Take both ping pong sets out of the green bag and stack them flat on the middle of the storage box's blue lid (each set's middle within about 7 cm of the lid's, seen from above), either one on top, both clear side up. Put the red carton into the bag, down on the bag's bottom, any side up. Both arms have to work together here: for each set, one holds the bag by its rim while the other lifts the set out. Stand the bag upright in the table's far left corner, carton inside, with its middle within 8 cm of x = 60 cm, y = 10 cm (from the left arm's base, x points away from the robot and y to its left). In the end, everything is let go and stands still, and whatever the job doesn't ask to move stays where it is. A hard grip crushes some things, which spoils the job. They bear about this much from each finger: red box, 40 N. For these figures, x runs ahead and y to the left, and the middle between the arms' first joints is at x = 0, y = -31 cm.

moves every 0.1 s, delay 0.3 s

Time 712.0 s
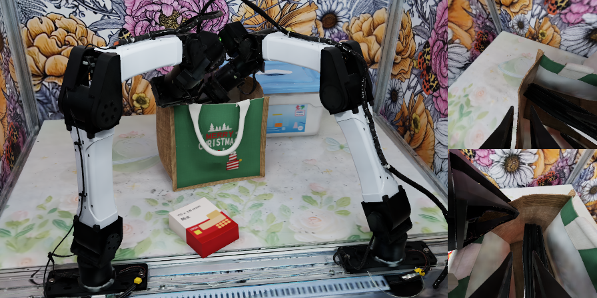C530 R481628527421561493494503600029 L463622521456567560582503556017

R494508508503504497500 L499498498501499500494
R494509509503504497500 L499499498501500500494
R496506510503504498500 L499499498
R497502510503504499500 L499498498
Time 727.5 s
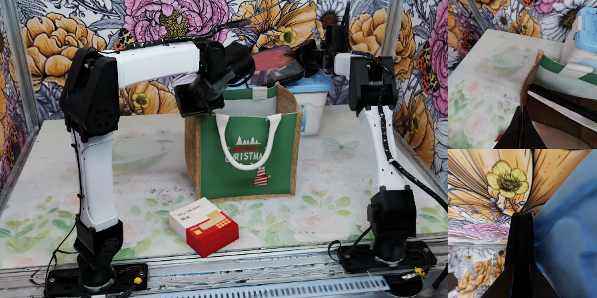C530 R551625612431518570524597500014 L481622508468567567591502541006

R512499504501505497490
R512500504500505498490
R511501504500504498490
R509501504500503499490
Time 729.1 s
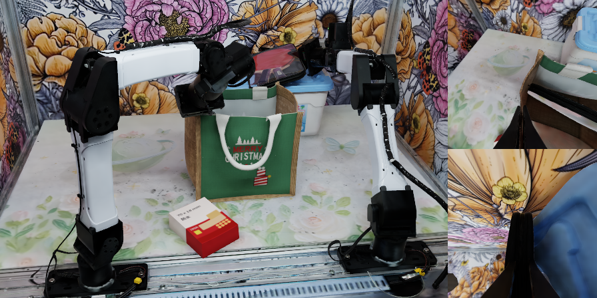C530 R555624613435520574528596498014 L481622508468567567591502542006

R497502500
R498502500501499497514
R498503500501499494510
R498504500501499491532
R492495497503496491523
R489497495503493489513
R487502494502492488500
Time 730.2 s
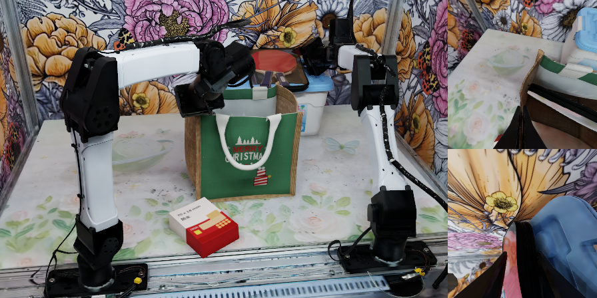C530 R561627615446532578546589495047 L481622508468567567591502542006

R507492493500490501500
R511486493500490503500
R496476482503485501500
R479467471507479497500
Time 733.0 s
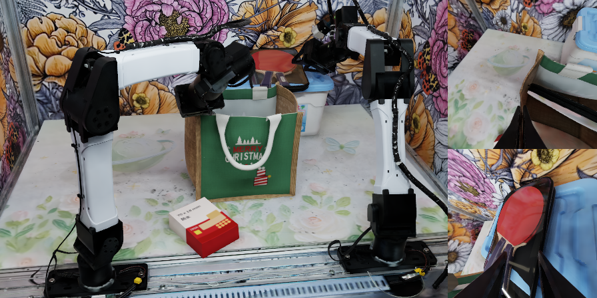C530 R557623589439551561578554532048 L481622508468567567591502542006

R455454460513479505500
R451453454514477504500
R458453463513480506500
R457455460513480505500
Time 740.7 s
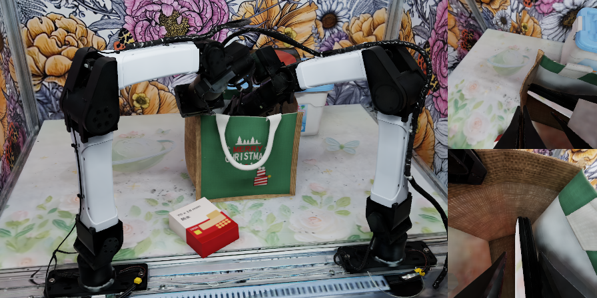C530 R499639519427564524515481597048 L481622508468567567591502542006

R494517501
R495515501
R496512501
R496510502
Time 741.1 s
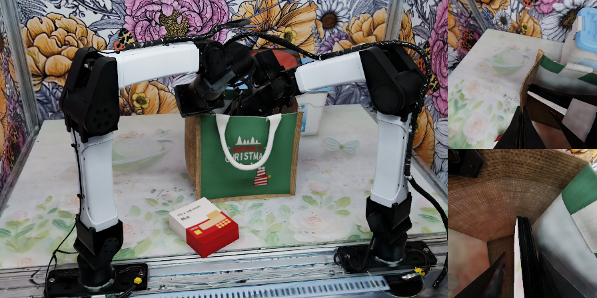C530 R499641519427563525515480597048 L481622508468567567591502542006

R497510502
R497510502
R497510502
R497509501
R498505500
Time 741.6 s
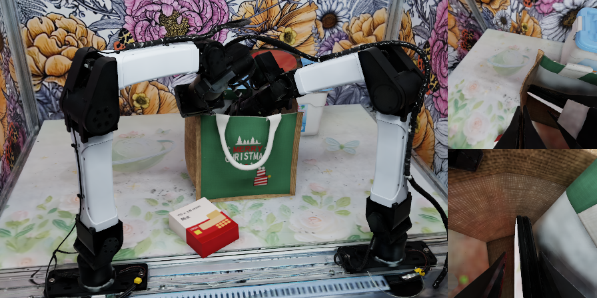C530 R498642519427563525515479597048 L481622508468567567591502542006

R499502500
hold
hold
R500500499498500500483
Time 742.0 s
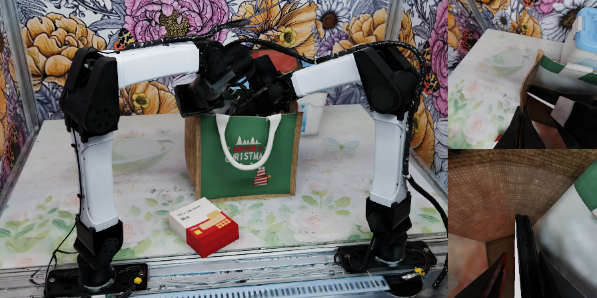C530 R498644519427564524515480597048 L481622508468567567591502542006

R500500497496500500483
R500500495494500500472
R499499493493499501481
R500500493493499500477
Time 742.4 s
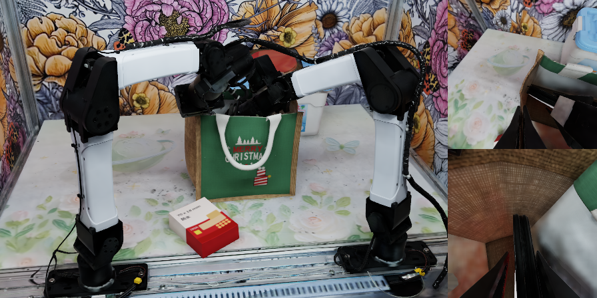C530 R498644519427564524515481597036 L481622508468567567591502542006

R500500494494500500483
R500500495494500500485
R500500495494500500486
R500500495494500500486
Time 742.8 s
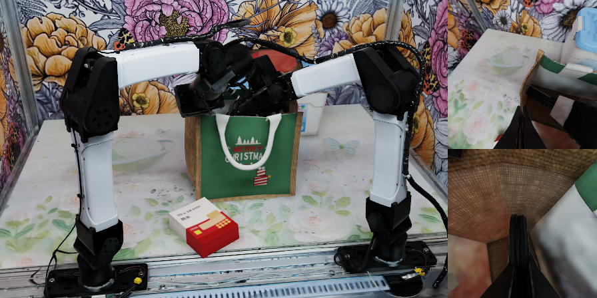C530 R497644519427564523515482597015 L481622508468567567591502542006

R500487495494500500490
R501474495495500500490
R501460496495499501490
R500448500497498502490
R499443504500498503490
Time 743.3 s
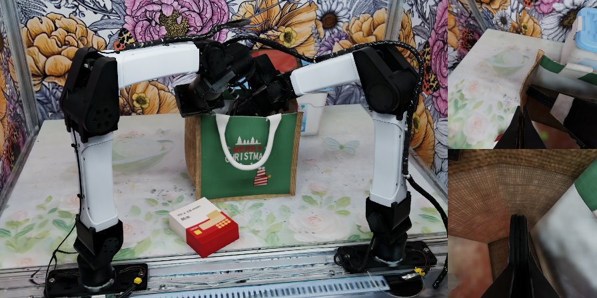C530 R497644518428566522516486598015 L481622508468567567591502541006

R499440504501498504490
R501442505501499504490
R501442505501498504490
R500439504502498505490
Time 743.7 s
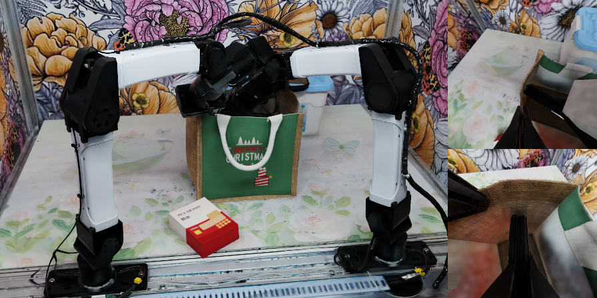C530 R497633517429569516516493598015 L481622508469567568591502541006

R500436502503497505490
R501432501505498506490
R501428500506498507490
R502426499507497507490 L499502500
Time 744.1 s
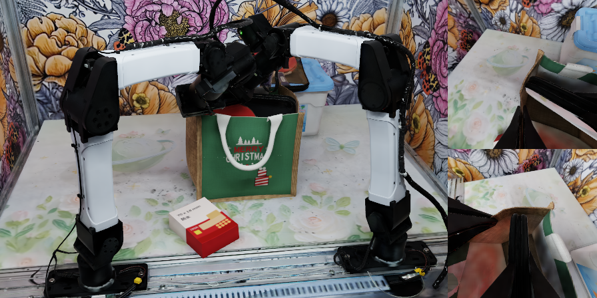C530 R497622519430571513517498599015 L481622508468567568591502541006

R502428498507497507490 L500504500
R506428498507499510490 L500506499
R511427497507500514490 L501507497497502501494
R515426497507501517490 L502507497497502501494
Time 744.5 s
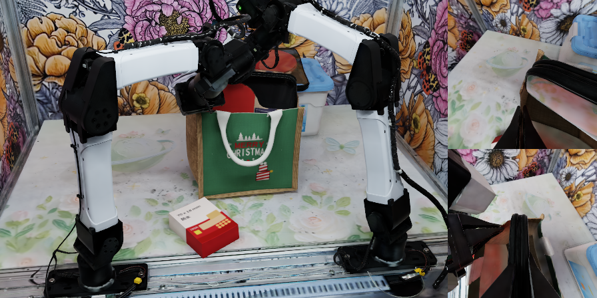C530 R496608520431571513517499598014 L481620509469565569591499542006

R513440498507500515490 L501507497497502501494
R516445501506502515490 L501505498
R518448505506503516490 L501503499
R523443508505506518490 L502498501
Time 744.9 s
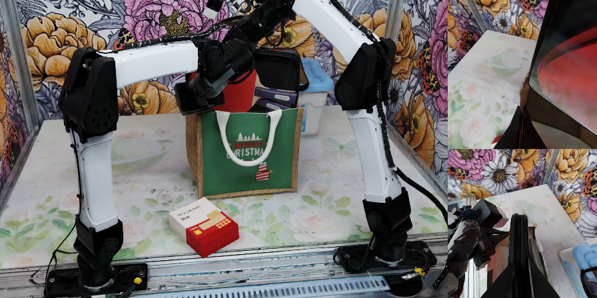C530 R498592520426565515520501598014 L481621509469566569591500542006

R519450505507504515490 L502498501
R520442502508505517490 L501499501
R522434501508507519490 L501499501
R525428501509508521490 L501499501
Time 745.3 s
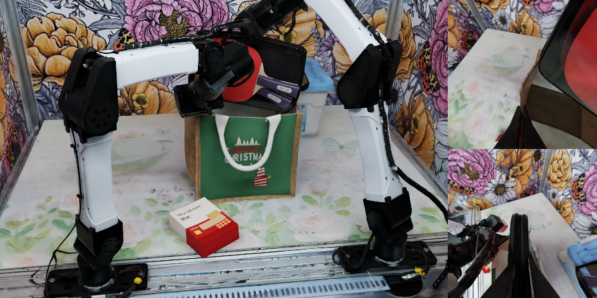C530 R502584523420558517525506597015 L480622508468567567591502541006

R528421503508510524490 L501499501
R521431498510506520490
R521429500508507522490
R515438497510504518490
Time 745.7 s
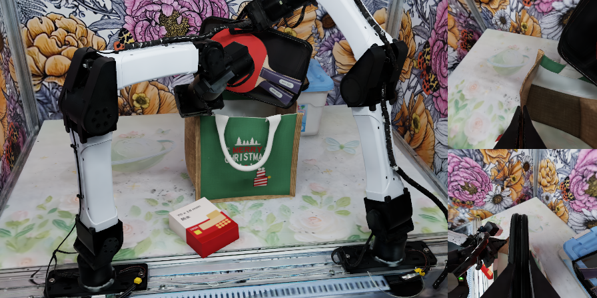C530 R507578527417552523534515593015 L480622508468567567591502541006

R519438504507506520490
R523436510505509522490
R526437518502511524490
R526441523500512525490
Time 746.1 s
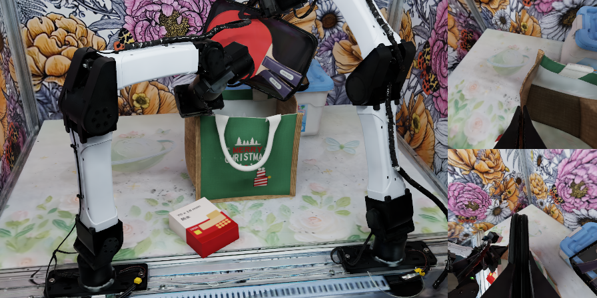C530 R512571531415543529542525587015 L481622508468567567591502541006

R524447527499512524490
R521453530498511524490
R520462534497511522490
R518471539496510520490
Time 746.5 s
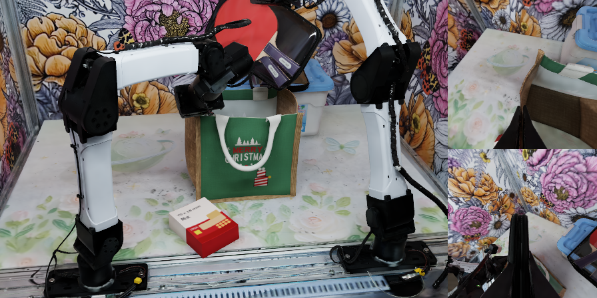C530 R520564540414533538550542576015 L481622508469567567591502541006

R514476533499508516490
R514480533500507515490
R515478531501507514490
R517477533502508515490
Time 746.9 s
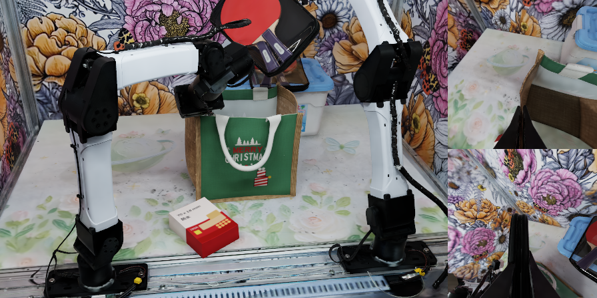C530 R526562551415525546551561561015 L481622508469567567591502541006

R518481536503508514490
R518484536503508514490
R518485536503508513490
R514481528506506511490
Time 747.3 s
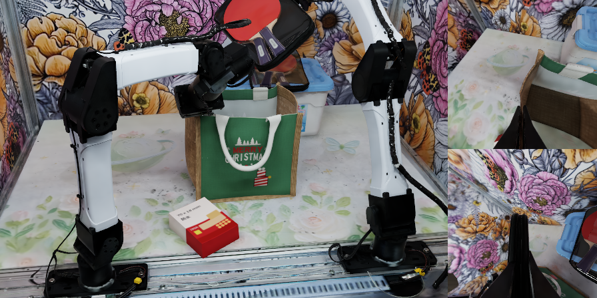C530 R530566563417523551549573547015 L481622508469567567591502541006

R514483528506506511490 L499497500
R516483528506507511490 L497496500
R518485531505508511490 L496495500500499500494
R516483527507507509490 L496495500
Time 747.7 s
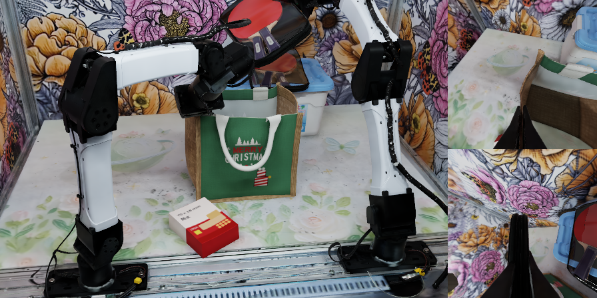C530 R534573575420522555546582534015 L481622508469567567591502541006

R517488528506508509490 L492494500501498500494
R518488528506508509490 L488493500500497500494
R520488531507509510490 L484492500500496500494
R518484526508508509490 L484492500500496500494
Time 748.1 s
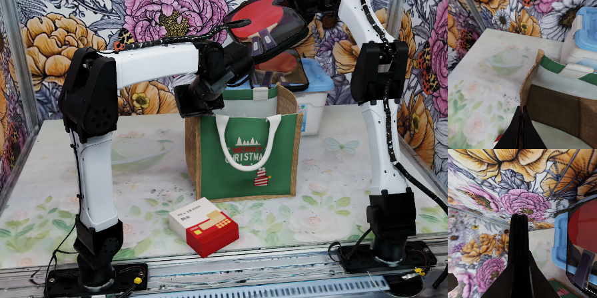C530 R537579584422520559541588524015 L481622508469567567591502541006

R519490527507508508490 L481492498500496501494
R519493527507508508490 L478493498500495501494
R520495529507508509490 L475494498500494501494
R518490524508507507490 L478494498501495501494
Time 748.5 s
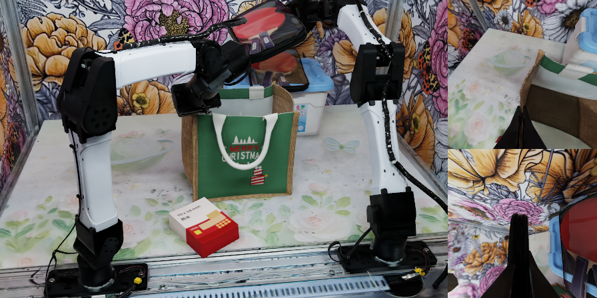C530 R541586592424520562535592514015 L478622509467567567590502543006

R519493524508507507490 L476494497501495501494
R520493523508507507490 L474495497500494501494
R521495525507508508490 L470494499500493501494
R519489521509507507490 L475495499500494501494
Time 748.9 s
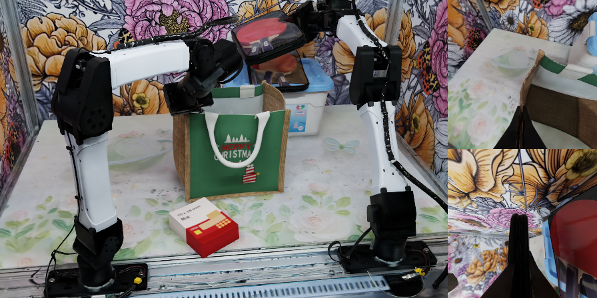C530 R544596599427520565530595505015 L473621509465567565588501547006

R520494521508507507490 L474495498500494501494
R520496521508507507490 L473495498500494501494
R521498523508508508490 L468495498500493501494
R519492520509507507490 L474495498500494501495
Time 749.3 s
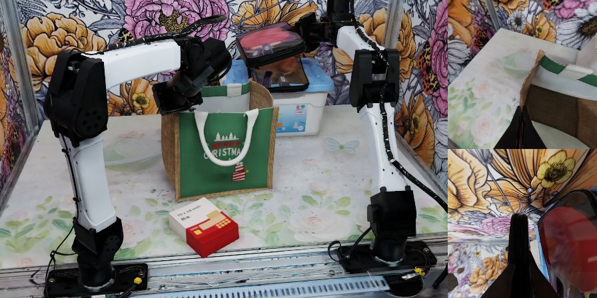C530 R548605606429520568524597496015 L466621509461567563585501552006

R517495516510506505490 L469495499501493501495
R514496513511505504490 L463495499501491500495
R512495509513504503490 L454495500501489500495
R510495507514503502490 L453494500500489501495
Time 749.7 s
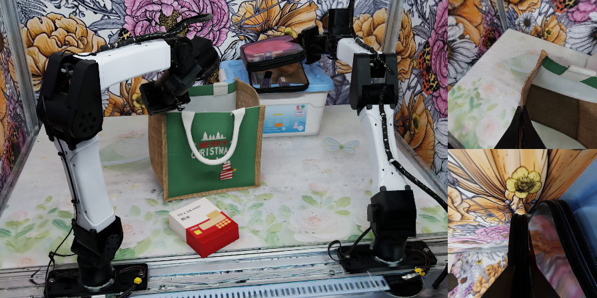C530 R552616611432521570517598488015 L458621509456567560581502558005

R510494506513503500490 L458495501501490500495
R510497504511503499490 L462495502501491500495
R509496504509504498490 L466497502501492500495
R509495503507504498490 L469498503501493500495
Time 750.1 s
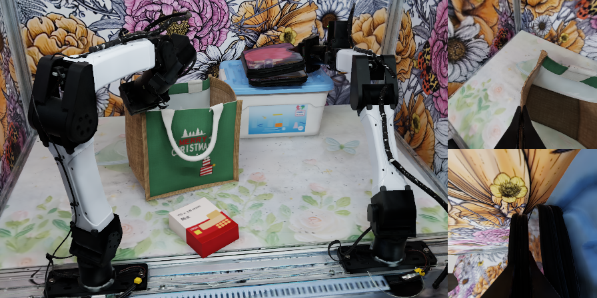C530 R553622612431516571513599490015 L444621509448567553573502568005

R509494504506504497490 L475499502501495499495
R510494504505505497490 L478500502501496500495
R509494503505505497490 L485500502501497500495
R509495503505504497490 L490501502
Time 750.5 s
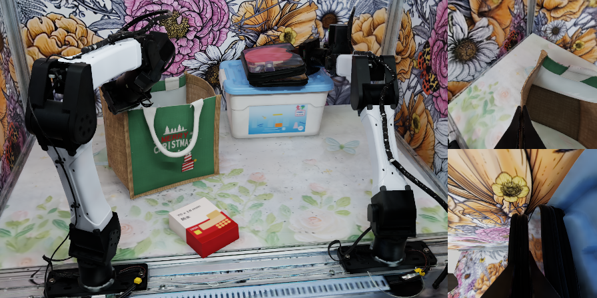C530 R553622612430512571512599494015 L433621509443567548566502575005

R509494503504504497490 L494499501500499500540
R509495503503504497490 L495498500500499500540
R508495503503504497490 L496497500499500500527
R508495503502504498490 L497496499
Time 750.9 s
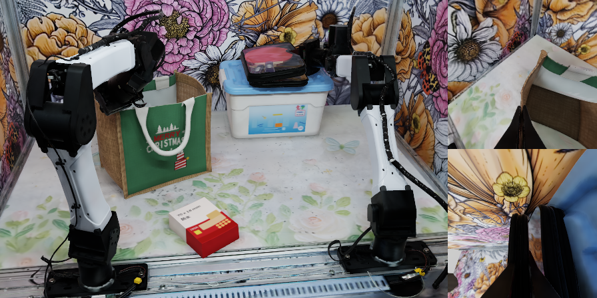C530 R553622612430511571512599496015 L429622510442567547564501577011

R508496503502504499490 L497487499
R507497503501503499490 L498479499
R505498502 L498478499
R504498501 L498480499
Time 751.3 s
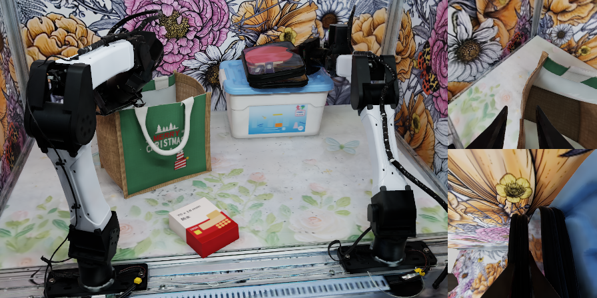C530 R553622613431511572513599498015 L428622510442566547563501578044

R504498501 L498487497496500501500
R503498501 L498488497495500501500
R503498500 L498490497495500501500
R503498500 L498491498495500501500
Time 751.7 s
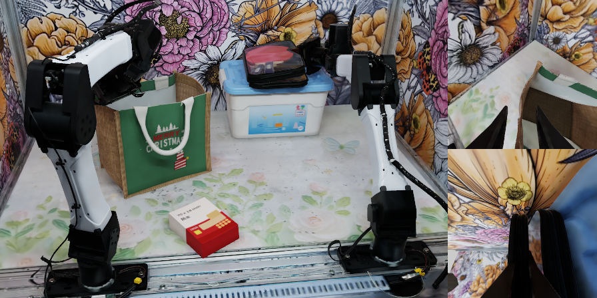C530 R554621613433511573514599498015 L428615511442565549563497577044

R502498500 L498492498495500501500
R502498500 L498492498496500501500
R502498500 L498493498496500501500
L498495498496500501500
